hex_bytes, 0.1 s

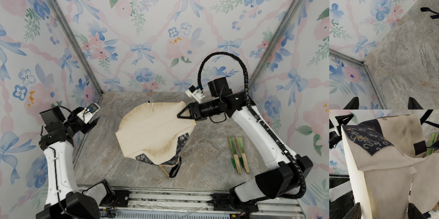R 66 518 371, -86 50 6, 48 77 43, 54. L -365 560 420, 20 49 85, 66 57 -48, 59. Camera 850, -2 78 62, 100 3 0

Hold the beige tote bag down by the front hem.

7FB7FB800800800800D5E80080080080080080059E
